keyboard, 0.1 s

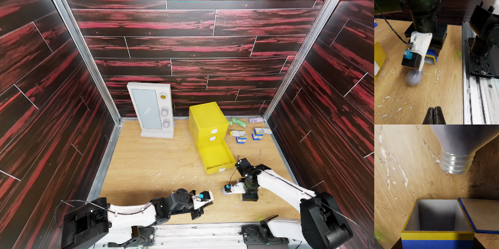R 317 841 251, 12 99 -3, 8 2 100, 49. L 107 744 187, 91 37 19, 20 0 -98, 0. Camera 882, 1 75 66, 100 -1 0

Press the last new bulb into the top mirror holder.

R> x2
